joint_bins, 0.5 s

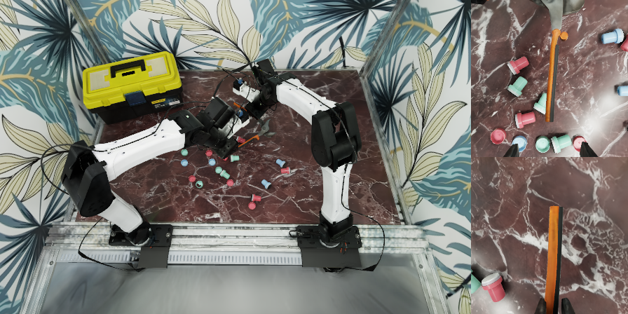R joints 25 118 97 -45 -11 -26, 435 -58 101, 27 36 -89, 80 -59 1, 11. L joints -48 89 71 -42 0 2, 262 13 153, 31 -37 -88, -77 -64 0, 44. Camera -159 -24 879, 46 2 -89, 1 -100 -2

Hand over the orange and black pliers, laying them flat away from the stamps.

128 128 128 128 128 127 0 128 128 128 129 128 128 123
